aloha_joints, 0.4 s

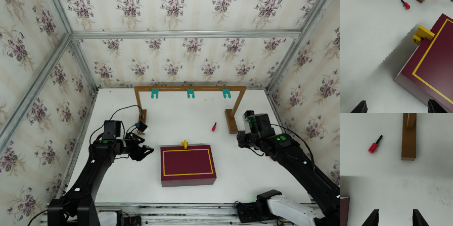R joints 12 61 49 -44 9 13, 277 -271 167, 59 -3 -80, -7 -100 -1, 38. L joints -6 76 50 -35 42 34, 286 160 158, 31 -71 -64, -83 -53 18, 67. Camera -109 95 891, 61 -6 -79, -10 -99 0
[-0.101, 1.318, 0.877, -0.604, 0.733, 0.601, 0.69, 0.213, 1.068, 0.859, -0.762, 0.155, 0.232, 0.39]

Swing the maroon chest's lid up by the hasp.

[-0.159, 1.529, 1.013, -0.609, 0.949, 0.839, 0.68, 0.119, 0.860, 0.804, -0.855, 0.011, 0.007, 0.40]
